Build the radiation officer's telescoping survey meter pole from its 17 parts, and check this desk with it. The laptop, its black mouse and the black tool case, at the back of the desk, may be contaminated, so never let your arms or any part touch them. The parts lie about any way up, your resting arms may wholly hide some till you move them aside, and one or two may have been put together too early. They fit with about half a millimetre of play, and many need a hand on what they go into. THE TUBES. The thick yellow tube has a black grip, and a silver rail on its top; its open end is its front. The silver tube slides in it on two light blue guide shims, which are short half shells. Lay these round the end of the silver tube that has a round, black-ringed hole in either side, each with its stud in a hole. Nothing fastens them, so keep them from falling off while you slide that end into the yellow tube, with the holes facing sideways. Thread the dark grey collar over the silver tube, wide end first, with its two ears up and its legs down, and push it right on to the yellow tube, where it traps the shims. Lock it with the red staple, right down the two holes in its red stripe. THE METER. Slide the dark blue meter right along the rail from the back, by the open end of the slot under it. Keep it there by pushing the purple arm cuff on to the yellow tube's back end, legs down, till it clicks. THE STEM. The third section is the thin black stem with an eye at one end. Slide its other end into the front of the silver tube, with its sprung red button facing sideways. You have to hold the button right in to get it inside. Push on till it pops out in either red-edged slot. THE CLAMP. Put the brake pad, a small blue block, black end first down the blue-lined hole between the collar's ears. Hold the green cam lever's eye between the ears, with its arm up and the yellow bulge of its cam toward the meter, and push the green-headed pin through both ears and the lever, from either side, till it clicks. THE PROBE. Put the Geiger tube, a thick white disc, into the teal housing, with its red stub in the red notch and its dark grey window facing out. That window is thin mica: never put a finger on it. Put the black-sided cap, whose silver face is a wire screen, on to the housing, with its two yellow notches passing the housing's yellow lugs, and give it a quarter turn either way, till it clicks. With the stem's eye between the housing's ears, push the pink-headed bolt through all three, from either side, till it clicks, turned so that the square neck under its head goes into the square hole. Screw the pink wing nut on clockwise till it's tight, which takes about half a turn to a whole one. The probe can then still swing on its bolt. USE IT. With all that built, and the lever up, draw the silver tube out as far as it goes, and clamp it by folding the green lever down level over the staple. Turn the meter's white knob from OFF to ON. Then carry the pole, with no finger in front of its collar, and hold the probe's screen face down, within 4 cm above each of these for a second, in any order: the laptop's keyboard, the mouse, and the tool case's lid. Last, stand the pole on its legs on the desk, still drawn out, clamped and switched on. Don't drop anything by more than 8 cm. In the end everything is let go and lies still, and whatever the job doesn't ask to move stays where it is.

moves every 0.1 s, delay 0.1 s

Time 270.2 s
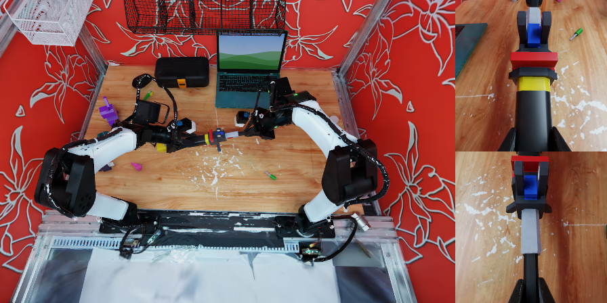C563 R519683362439579505491487599012 L477689358584552513507513401033

R488503499 L502497501
R488502499 L502497501
R488502499 L502497501
R489502499 L502497501
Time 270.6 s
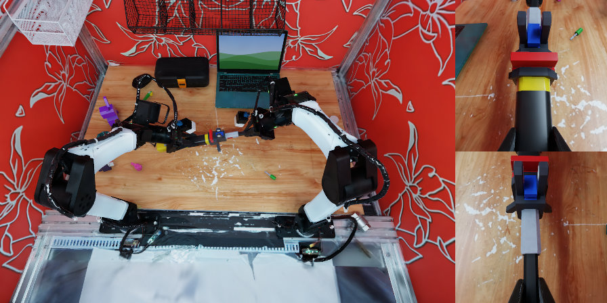C563 R519683362439579505491487599012 L477689358584552513507514401033

R489502499 L502497501
R489502499 L502497501
R489502499 L502497501
R489502499 L502497500
R489502499 L502497500
R489502499 L502497500
R489500498499500500490 L503496500
R489498498499501498490 L503495499501501498490
R487499497499500500490 L504495499
R486499498498499503490 L504494499501502498490
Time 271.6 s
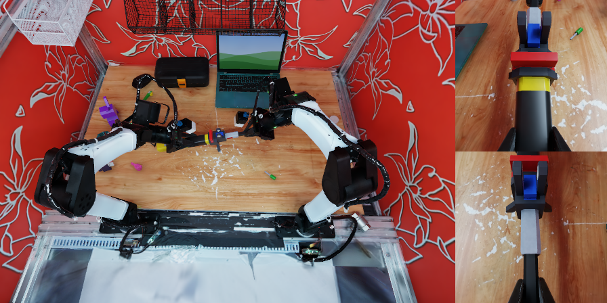C563 R519684362440580505492487599012 L477689358584553513507514401033

R485499498498496504490 L505492500502502497490
R483499498498494504490 L506492499502502497490
R482498498498494502490 L506492499502502497490
R481498498498494501490 L506492499502502497490
R484499497499497500490 L504494498501502497490
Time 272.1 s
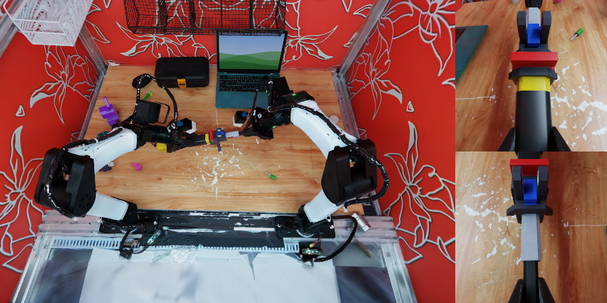C563 R518683362440580505491487599012 L477689358585552514507515401033

R486501496499500500490 L503495498
R487502497499499501490 L503496498
R488502497499497503490 L503495498
R488502497499497503490 L503495498
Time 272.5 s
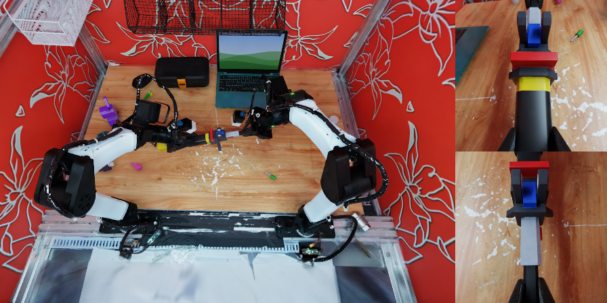C563 R517683362441580505492488599012 L477689358585551514507515401033

R488502497499497503490 L503495498
R488501497499497503490 L503495498
R488502497499497503490 L503495498
R488502497499497503490 L503495498
R488502497499497503490 L503495498
R488502497499497503490 L503495498
R488502497499497503490 L503495498
R488502497499497503490 L503495498
R488502497499497503490 L503495498
R488501497499497503490 L503495498
R488501497499497503490 L503495498
R488502497499497503490 L503495498
R494501499500498502490 L502497499500501499490
R500500500500500500490 L500500500500500500490
R499500500500500500532
R499500499500500500532
R499501499500500500523
L494509500497497505490
